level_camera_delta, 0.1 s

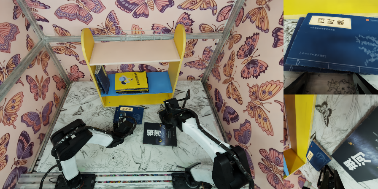R 108 748 435, -27 82 50, 38 57 -73, 8. L -125 868 457, 5 61 79, 100 -4 -4, 79. Camera 882, -1 77 64, 100 1 0

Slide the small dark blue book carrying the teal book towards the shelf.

R500500500500500500499 L504504510500490503501
